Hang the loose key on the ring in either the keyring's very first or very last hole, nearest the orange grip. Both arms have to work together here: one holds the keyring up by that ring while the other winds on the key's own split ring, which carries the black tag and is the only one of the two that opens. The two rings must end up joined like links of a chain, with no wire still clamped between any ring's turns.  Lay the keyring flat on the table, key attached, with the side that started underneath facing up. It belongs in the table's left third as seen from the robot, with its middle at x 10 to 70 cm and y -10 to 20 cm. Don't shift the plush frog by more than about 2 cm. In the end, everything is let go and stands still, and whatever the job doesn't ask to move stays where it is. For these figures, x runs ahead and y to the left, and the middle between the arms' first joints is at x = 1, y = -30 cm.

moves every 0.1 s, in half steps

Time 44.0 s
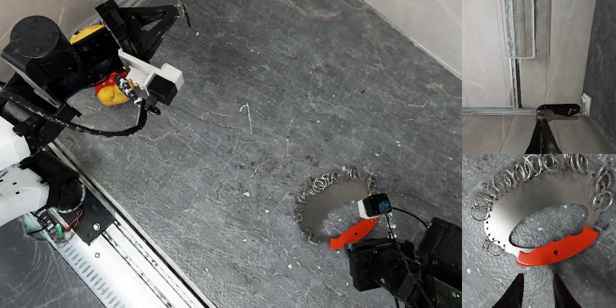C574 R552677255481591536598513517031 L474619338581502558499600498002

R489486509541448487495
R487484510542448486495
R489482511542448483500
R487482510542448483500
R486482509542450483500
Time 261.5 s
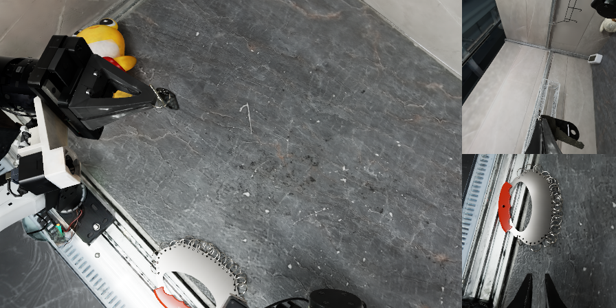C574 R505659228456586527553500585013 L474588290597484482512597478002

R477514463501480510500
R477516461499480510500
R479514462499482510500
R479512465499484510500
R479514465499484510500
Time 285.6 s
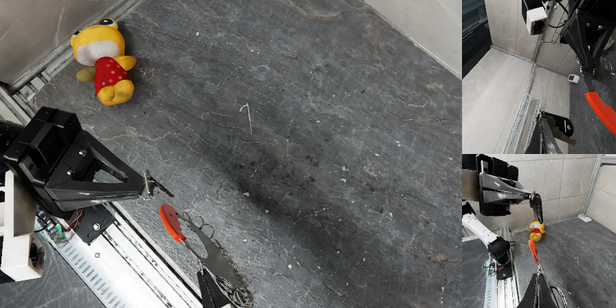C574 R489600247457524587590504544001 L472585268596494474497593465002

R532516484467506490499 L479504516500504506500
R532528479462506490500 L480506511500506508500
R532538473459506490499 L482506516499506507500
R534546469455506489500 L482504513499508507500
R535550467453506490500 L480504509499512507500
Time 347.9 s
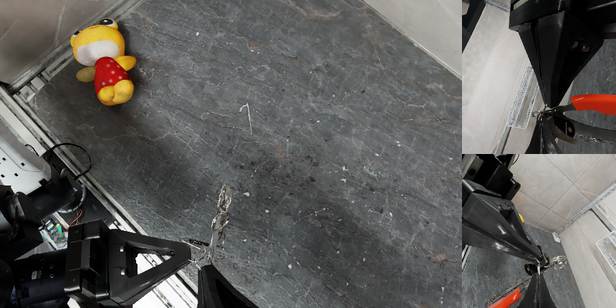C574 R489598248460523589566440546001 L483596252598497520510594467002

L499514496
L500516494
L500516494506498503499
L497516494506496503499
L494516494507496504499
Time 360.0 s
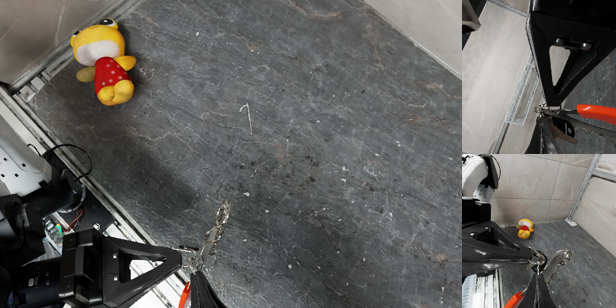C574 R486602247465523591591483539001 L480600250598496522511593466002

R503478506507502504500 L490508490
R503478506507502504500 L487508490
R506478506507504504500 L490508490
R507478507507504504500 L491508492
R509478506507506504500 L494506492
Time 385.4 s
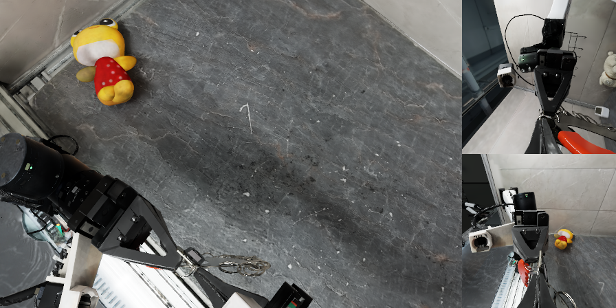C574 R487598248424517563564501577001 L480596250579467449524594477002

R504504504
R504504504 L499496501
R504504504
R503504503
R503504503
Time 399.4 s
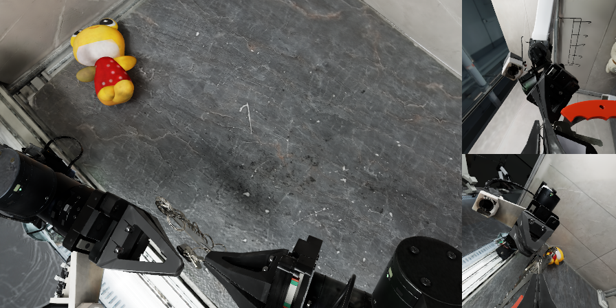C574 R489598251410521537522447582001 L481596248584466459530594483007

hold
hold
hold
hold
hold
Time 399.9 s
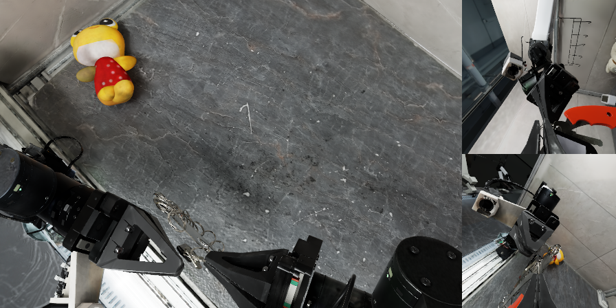C574 R489598251410521537522447582001 L481596248584466459530594483007

hold
hold
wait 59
R504496496496512507500 L493494501500510500505
R507492493490524513500 L484490504500522500505
R508492491487528513500 L484490504490520510500
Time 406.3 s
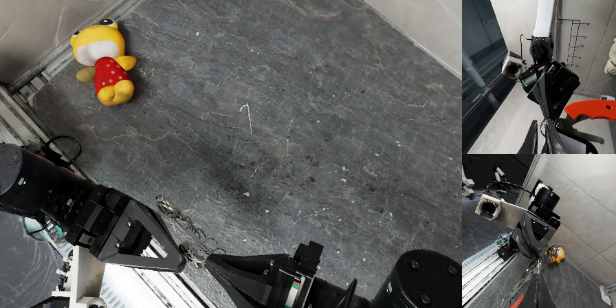C574 R490598250411520541527452583001 L481596250584467457529594483011

R507484496490528513500 L484488496480516517500
R507486504490526510500 L487488487472510526500
R506498508487524510500 L494482494466502528500
R503502508487522510500 L503482506465492533500
R501502507489522509500 L507484516463486534500
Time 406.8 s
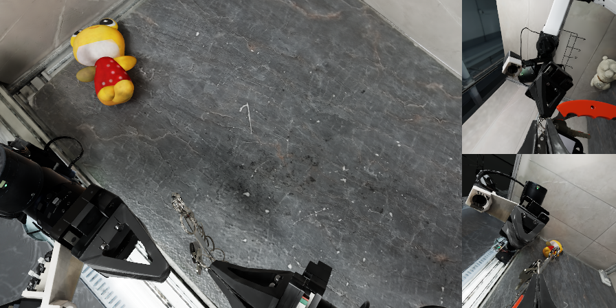C574 R491596249416519550540460582001 L477595247584470454516593468011

R503500506492522509500 L509484520462482536500
R504496504493522507500 L509484523462480536500
R504496504493522507500 L507484524463480537500
R503496506494522509500 L509484525465480538500
R503498506494522509500 L510488524466480540500
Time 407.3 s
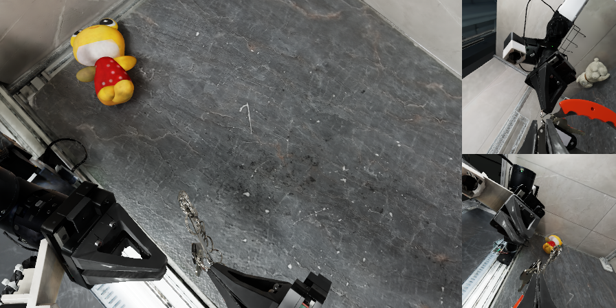C574 R491596248421519558551469580001 L477592249592481466498584446011

R506498506494522509500 L510494521468482541500
R506494506494522509500 L509500517469482543500
R506492506497522509500 L509500517469482543500
R506494506497522509500 L507500516472484543500
R506494506497524509500 L507502518472484543500
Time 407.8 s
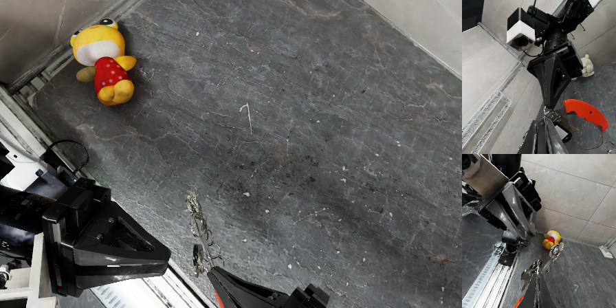C574 R491596248426521564561478576001 L479590250597499475483570431011

R507492507499524510500 L506504517473484544500
R507490507499524510500 L506506514473486544500
R509490508499524510500 L504510513475486545500
R509488508501524510500 L504512513475488545500
R509488508501524510500 L504514513478488545500
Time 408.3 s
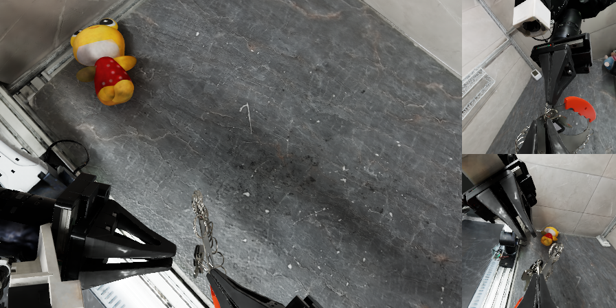C574 R491596247432522570569486571001 L480589252596519480473551419011

R509488508501524510500 L503512514478488545500
R510484510501526510500 L501512510478490545500
R511486508503526511500 L499512507476492547500
R513486507501526513500 L499512507478492548500
R513486507501526513500 L497512506480494548500
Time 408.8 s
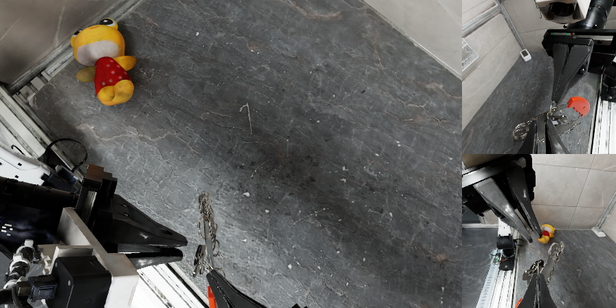C574 R491596247439522576577493563001 L483589254589541482468531410011

R511484508501526513500 L494514506480494548500
R513486507501526513500 L493516504482494550500
R513486507501526513500 L492518503483494551500
R514486506501526513500 L490512504482494550500
R514488506504522510500 L486512503487498535500
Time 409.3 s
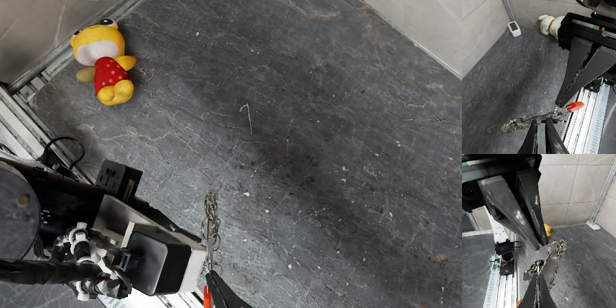C574 R490595247446522581583500555001 L486590254576562481468510406011

R514490506506516506500 L483514503493500524500
R513490507507512504500 L480512500499504516500
R510488507509510503500 L486502500500502508500
R509488506509508503500 L493496501
R504486504510506504500 L497496503
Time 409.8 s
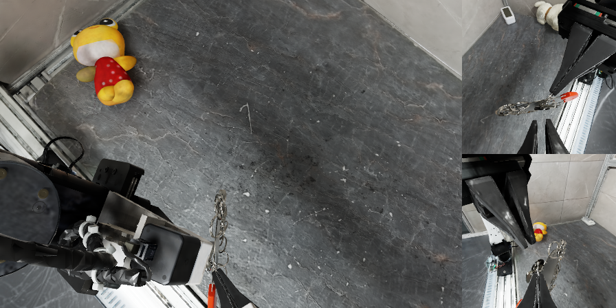C574 R492597247451523584586502550001 L484592254570568479467505406011

R503480503511504503500
R500480503510500501500
R500482503507500501500
R499490501
R500494500
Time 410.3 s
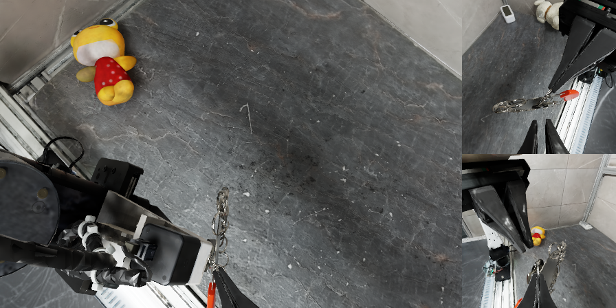C574 R492595248451519585587501549001 L484592254570569480467505406011

hold
hold
hold
hold
hold
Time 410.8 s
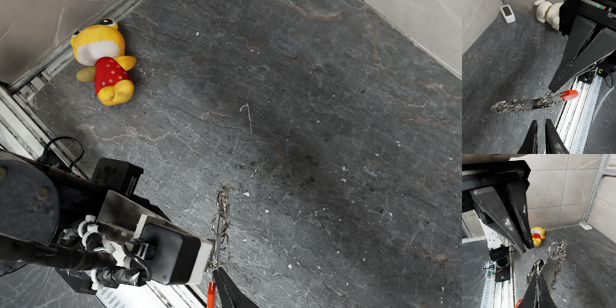C574 R492594248451519585587501549001 L484592254570569480467505406011

hold
hold
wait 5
R500500500500482500500
R501498501500466500500
R499500501500452500500
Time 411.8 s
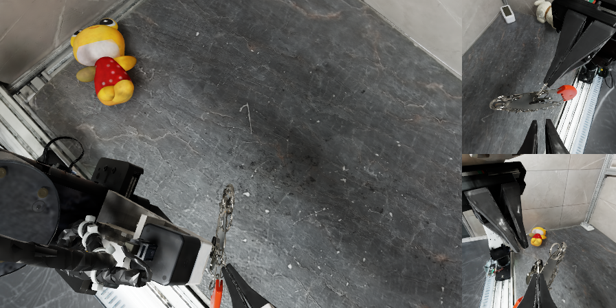C574 R495594249447518583585502553001 L484592254570569480467506406011

R484500493501440499500
R473502485501432499500
R472498480503428500500
R473500476501428501500
R474506475499428501500
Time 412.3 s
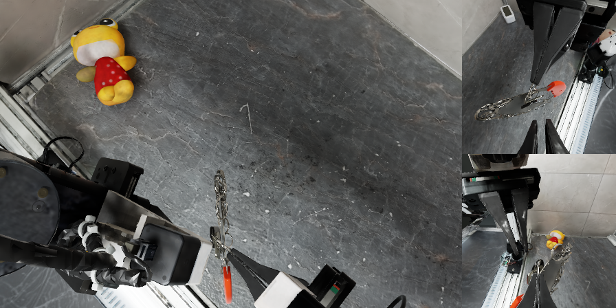C574 R495592252426517565566499575001 L484592254570569480467506406011

R477512472494444503500
R480514469493462504500
R483518466490476504500
R487516473490484504500
R491514480489490506500
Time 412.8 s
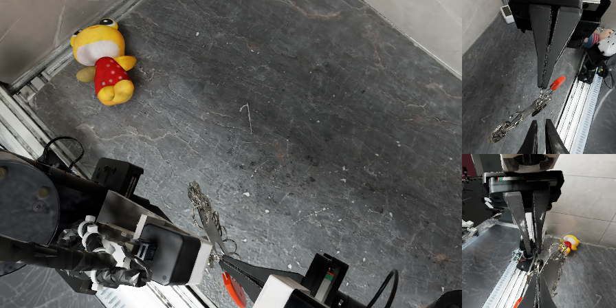C574 R493592250414517549549496587001 L484592254570569480467506406011

R493514484489492506500
R496514487489494506500
R497514492490496504500
R499512496492498503500
R499510499
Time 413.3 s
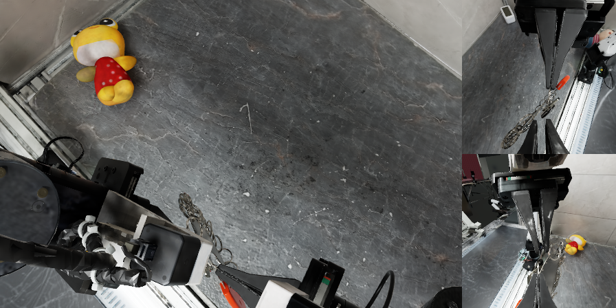C574 R493593248412517545546500589001 L484592254570569480467506406011

R500510500
R500508503
R500506503
R500506503
R500504503
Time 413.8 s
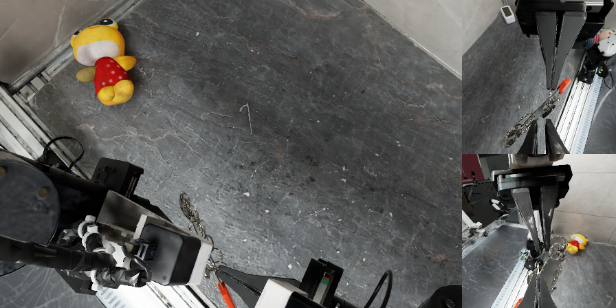C574 R493593248412517545546502589001 L484592254570569480467506406011

R500504503
hold
hold
hold
hold
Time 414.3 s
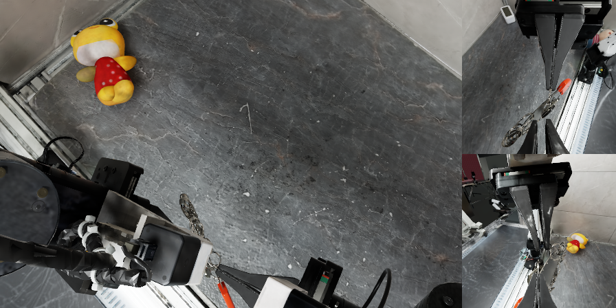C574 R493594248412517545546502589001 L484592254570569480467506406011

hold
hold
hold
hold
hold
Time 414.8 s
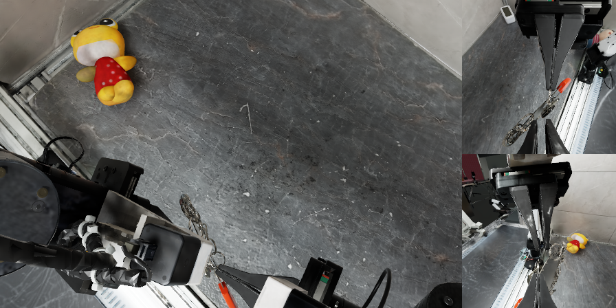C574 R493594248412517545546502589001 L484592254570569480467506406011

hold
hold
hold
hold
hold
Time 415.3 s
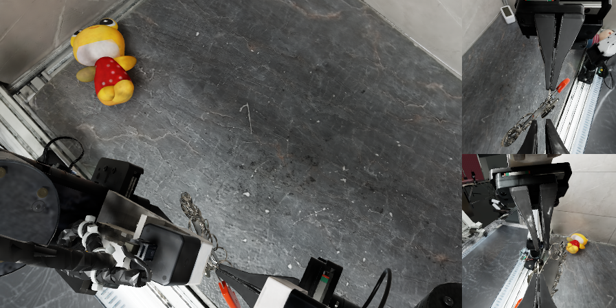C574 R493594248412517545546502589001 L484592254570569480467506406011

hold
hold
hold
hold
hold
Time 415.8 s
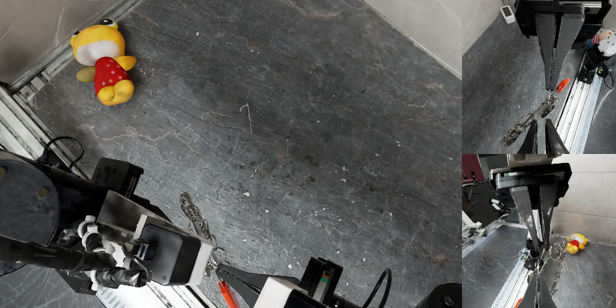C574 R493594249412517545546502589001 L484592254570569480467506406011

hold
hold
hold
hold
hold
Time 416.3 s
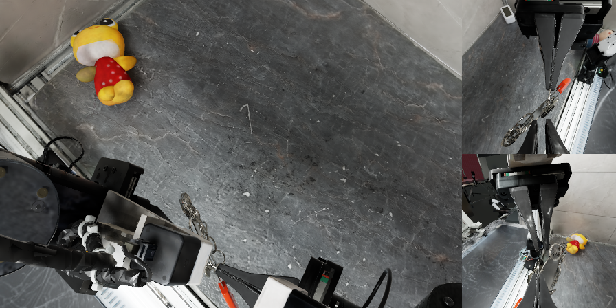C574 R493594249412517545546502589001 L484592254570569480467506406011

hold
hold
hold
hold
hold
hold
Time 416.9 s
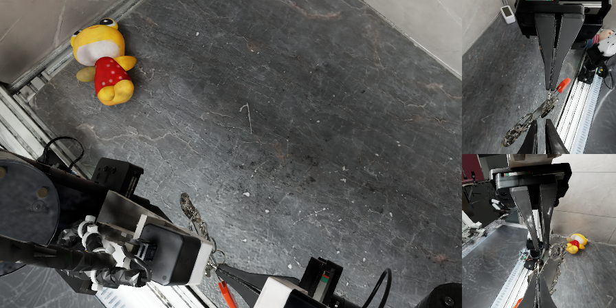C574 R493594249412517545546502589001 L484592254570569480467506406011

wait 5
R501506501511500489500 L494506500499500493500
R501510501523500480500 L490510501499500487500
R501516501532500470500 L483516503497500483500
R501518501537500466500 L482512504496500482500
R499518499537498463500 L484508504494498477500
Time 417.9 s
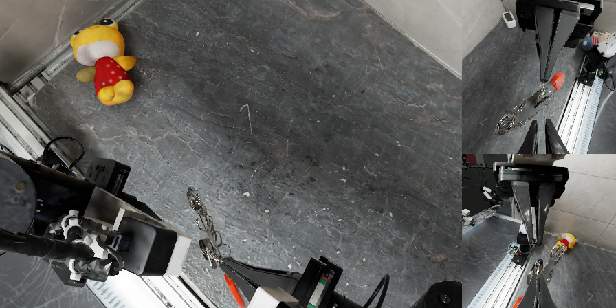C574 R494596250415521549546484587001 L481594255575563478467506406011

R497518494538498462500 L489510503494498477500
R496516493538498459500 L490512504494498480500
R497514492539498457500 L492510503493498479500
R499514490539498457500 L493510504493498479500
R500514492539498457500 L490512504493498479500
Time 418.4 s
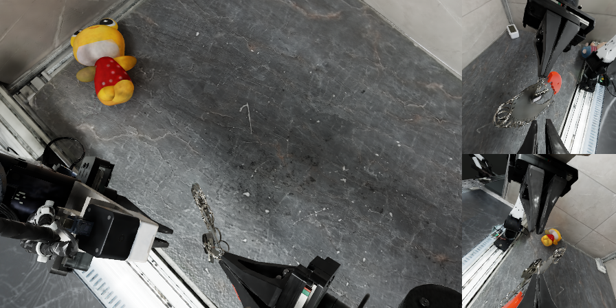C574 R493599251420529553540458582001 L478597256581554477468506405011

R500514492537498457500 L492510506493498479500
R499514493535498456500 L490510504493498479500
R499514493534498455500 L492514506493498479500
R501516493531498455500 L493516504493498479500
R503520494514500455500 L497524506493498476500
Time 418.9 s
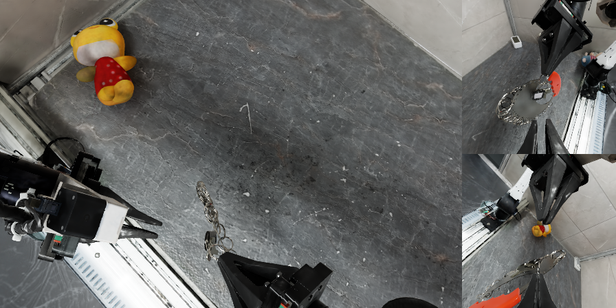C574 R493603251429538559523434571001 L474600259588541475471505404011

R504524496496504456500 L500530503494500472500
R504522499483506455500 L504538501494500472500
R507518501477508455500 L506536503494500469500
R510524499473510456500 L504528504491500466500
R513530493469512458500 L504526504490500465500
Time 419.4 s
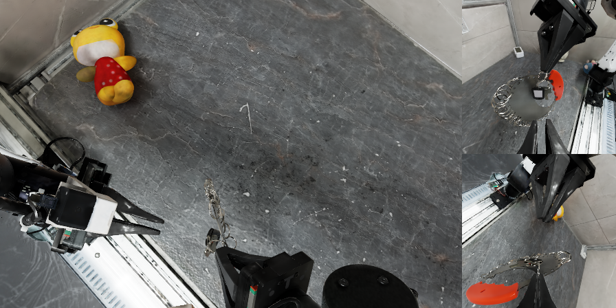C574 R492608253441559555510438577001 L473610260593528474472506404011

R514530491467512459500 L504524504490502465500
R514526491469510461500 L503522503490504468500
R514518489477508469500 L501510499493504473500
R513516487476514476500 L500506492493506476500
R513510484477518483500 L501504490493508479500
